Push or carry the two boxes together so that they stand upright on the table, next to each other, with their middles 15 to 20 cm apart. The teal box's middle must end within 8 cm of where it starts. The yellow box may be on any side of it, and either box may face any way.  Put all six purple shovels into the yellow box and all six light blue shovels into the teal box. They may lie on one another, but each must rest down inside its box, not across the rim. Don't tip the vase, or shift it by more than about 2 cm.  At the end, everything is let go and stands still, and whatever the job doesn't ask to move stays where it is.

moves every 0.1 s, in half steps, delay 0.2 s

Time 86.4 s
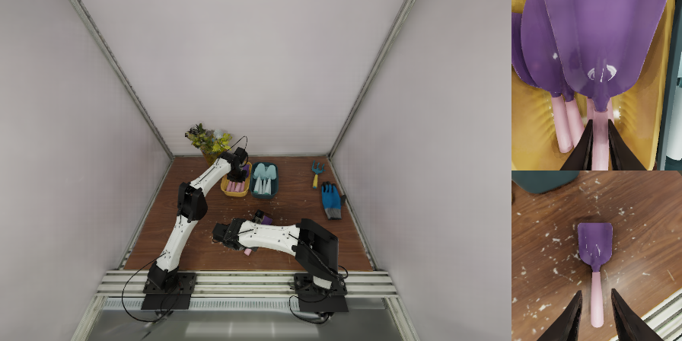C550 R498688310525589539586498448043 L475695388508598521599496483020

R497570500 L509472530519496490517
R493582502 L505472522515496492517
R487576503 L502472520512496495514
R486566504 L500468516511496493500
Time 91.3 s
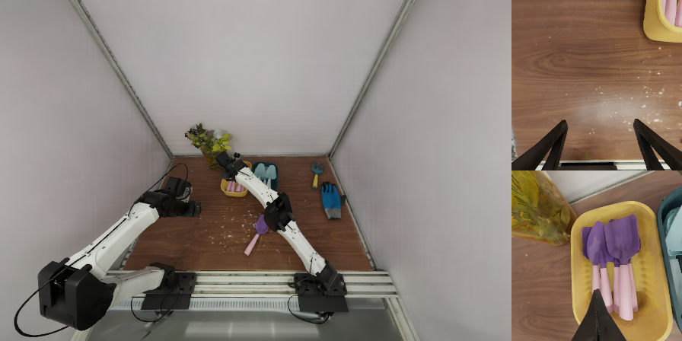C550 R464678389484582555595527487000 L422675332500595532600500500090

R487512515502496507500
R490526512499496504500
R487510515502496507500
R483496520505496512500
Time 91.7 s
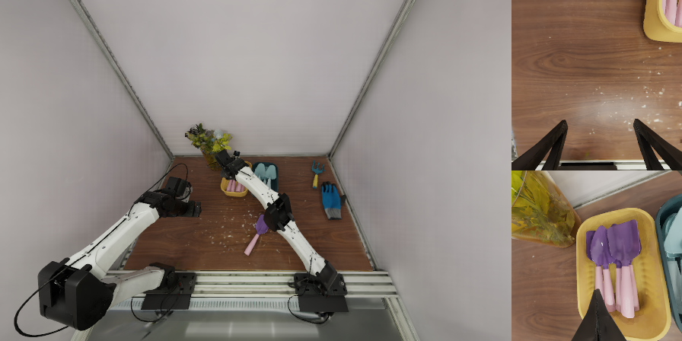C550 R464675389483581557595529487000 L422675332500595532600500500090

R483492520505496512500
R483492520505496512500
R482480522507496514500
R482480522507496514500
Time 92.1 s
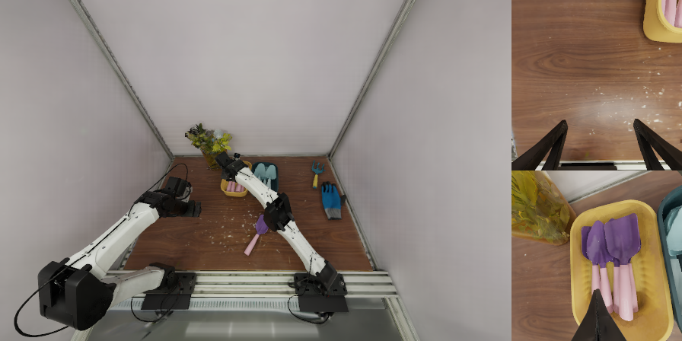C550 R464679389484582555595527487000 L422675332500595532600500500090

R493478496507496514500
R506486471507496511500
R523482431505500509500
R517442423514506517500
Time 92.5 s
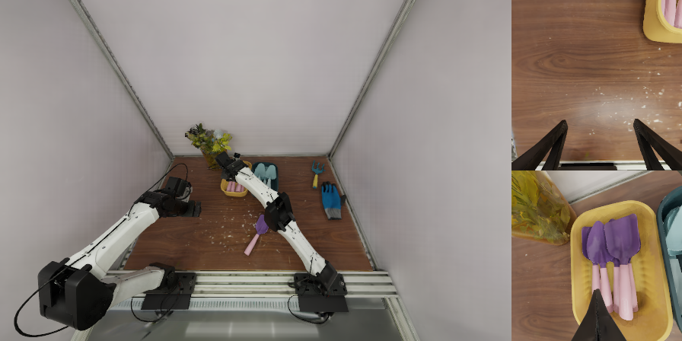C550 R466681386486584553596525486000 L422675333500595532600500500090

R513430407517512517514
R513440394514516511510
R526462387508522506519
R540480383503526500510
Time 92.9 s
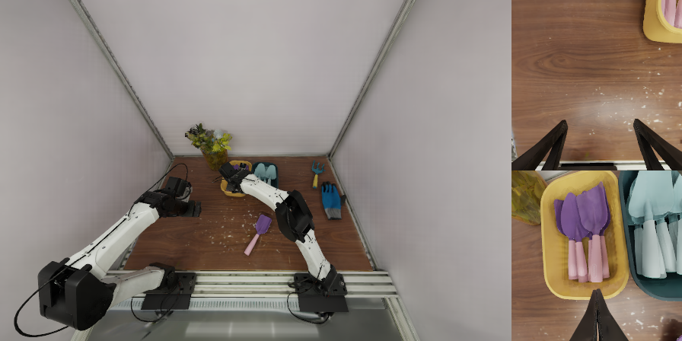C550 R476679368491586550597520483007 L422675333500595532600500500090

R552490377498530496518
R561492374496530492513
R566492367495532491519
R568494364493532489512
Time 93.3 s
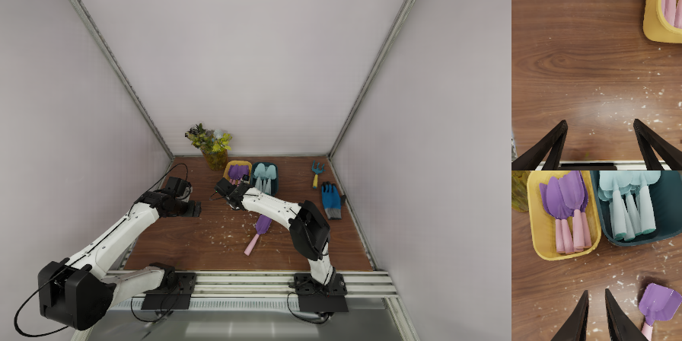C550 R482676346499586550596516475029 L422675333500595532600500500090

R571506364492534488518
R574518364490534487512
R564548395490532487514
R552570421492530488508
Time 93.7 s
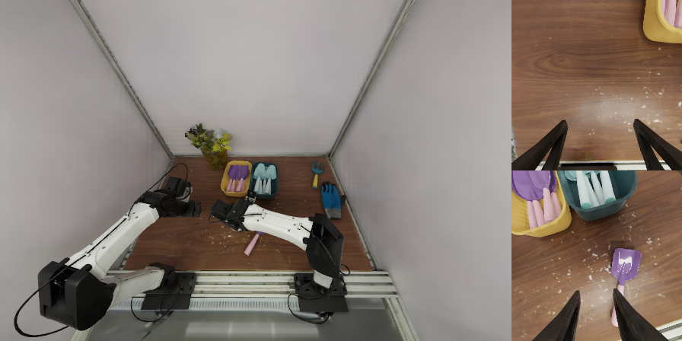C550 R490675323511588547593508464051 L422675333500595532600500500090

R533574460495526491500
R515568482497522495500
R501550493497514497500
R497538497497508500500
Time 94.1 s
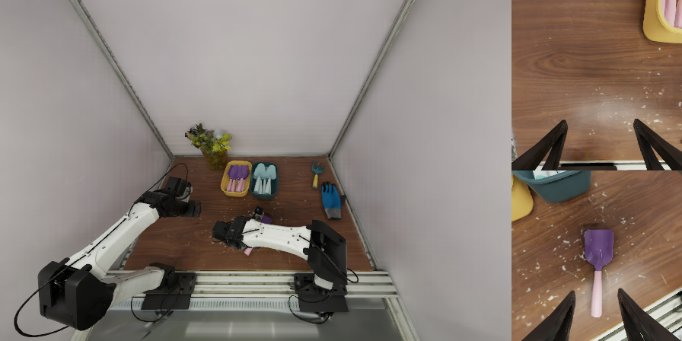C550 R498682310522588542588500453061 L422675333500595532600500500090

R494526498496504502500
R494522498
R494520498
R495520496
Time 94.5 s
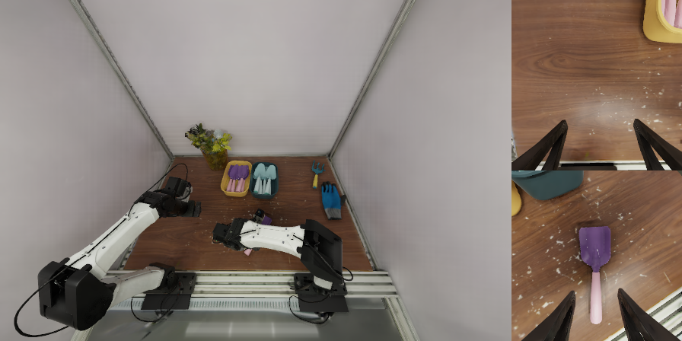C550 R499685310525588541587499450061 L422675333500595532600500500090

R495520496
R495520496
R495520496
R494520498
R497520497
R498516496
R500512497
R498510499
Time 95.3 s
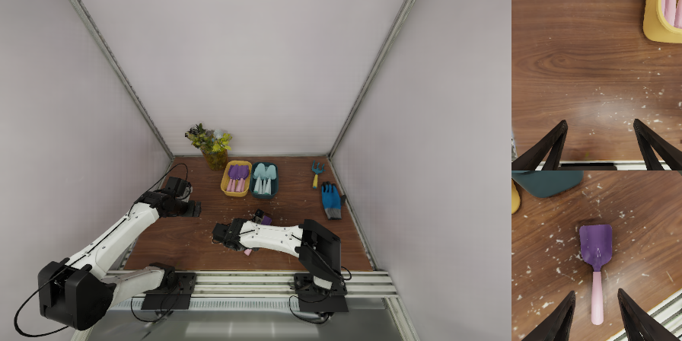C550 R498687310524588541586500450061 L422675333500595532600500500090

R498510499
R500510497
R500510497
R500510497
R500510497
R501510498
R501508498
R500506500
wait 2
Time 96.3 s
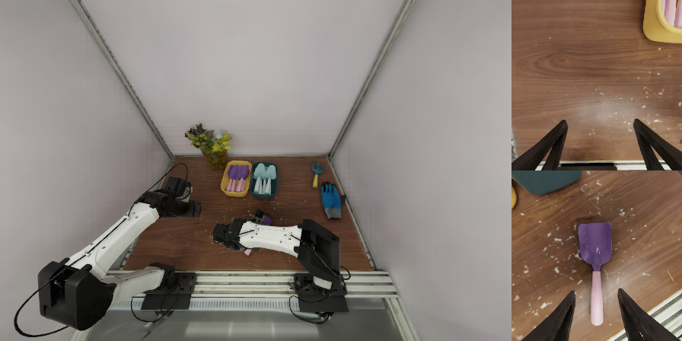C550 R498687310524588540586499449061 L422675333500595532600500500090

R500522500
R500542500
R500558500
R496564502
R490554502
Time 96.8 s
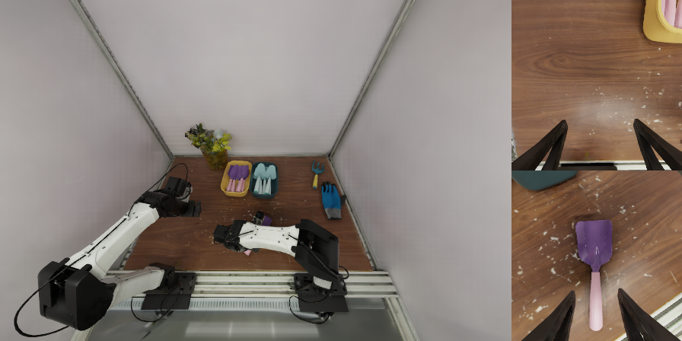C550 R499691309526588539586498449061 L422675333500595532600500500090

R489546504501502506500
R489534504501502506500
R489526504
R492516504502502504460
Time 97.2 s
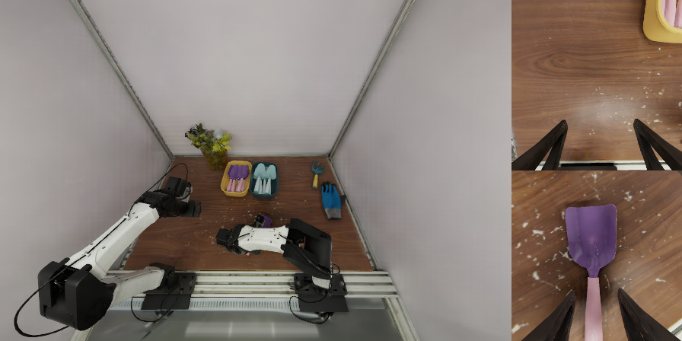C550 R499700309526588539586497449061 L422675333500595532600500500090

R495508503500502503460
R497504503502502501460
R499502502500502500477
R502502501500500500481
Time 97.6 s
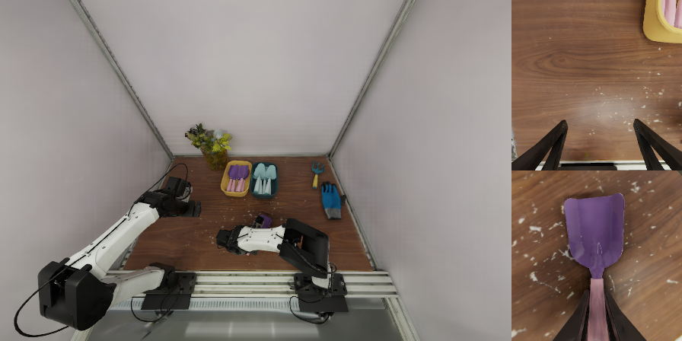C550 R498702309525589539586498449022 L422675333500595532600500500090

R502504501500500500481
R502504501500500500481
R502504501
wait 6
R500484500
R500464500
R500422500
R499380502502498501490
R487340525507492511490
R483320546510484513490
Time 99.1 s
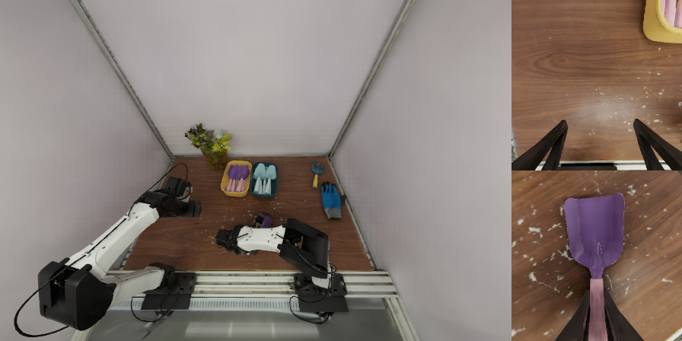C550 R499700309526588538586497448020 L422675333500595532600500500090

R472362591511478512490
R464410631514476509490
R454456659513472506490
R435480669515468507490
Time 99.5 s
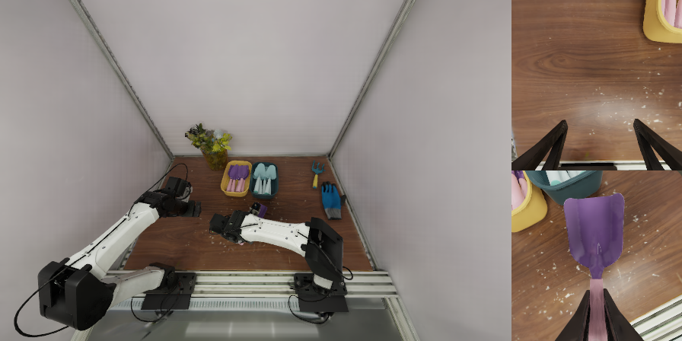C550 R492678317514589543588509453020 L422675333500595532600500500090

R417486673518466513490
R407480672519464518490
R401472675521464522490
R400468677521464522490
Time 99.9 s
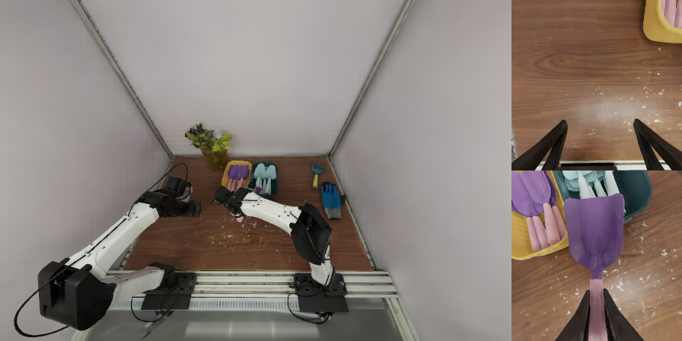C550 R486679343509588547591512461020 L422675333500595532600500500090

R402468671521466522490
R408470661519466521490
R420470637517470520490
R431468617514472517490
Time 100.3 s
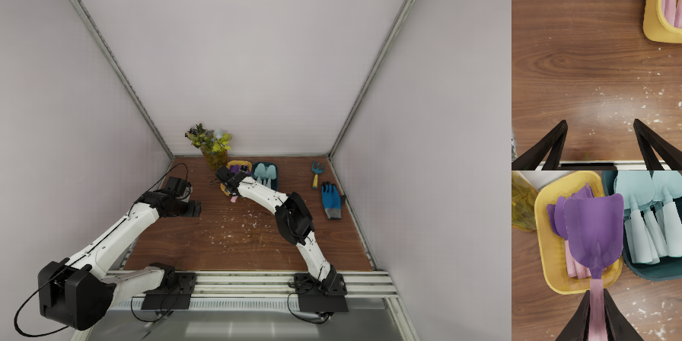C550 R474680370495585552594522473020 L422675333500595532600500500090

R446468587513478513490
R459470562510480510490
R479478529505486504490
R488482511503490503490
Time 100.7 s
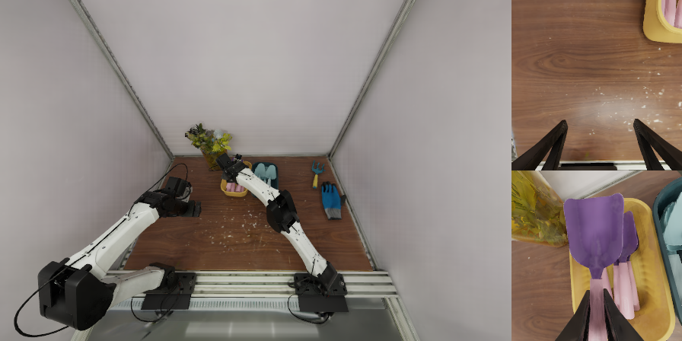C550 R464679389483580557594532484020 L422675333500595532600500500090

R495482503502492501490
R496480505503494503490
R495478506505496504490
R495476509506496505490
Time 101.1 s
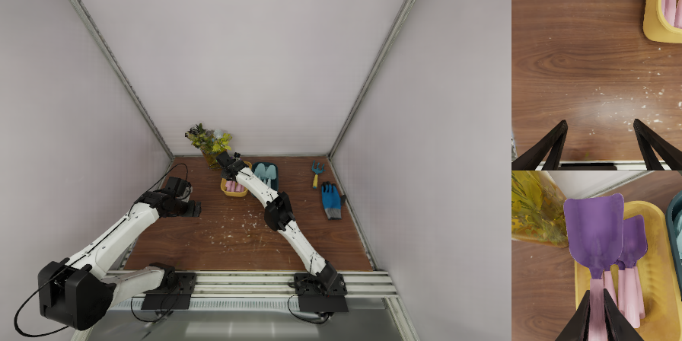C550 R463679390481581555594531487020 L422675333500595532600500500090

R494474511507496504490
R494474511506496505490
R493466512508496506490
R493466512508496506490
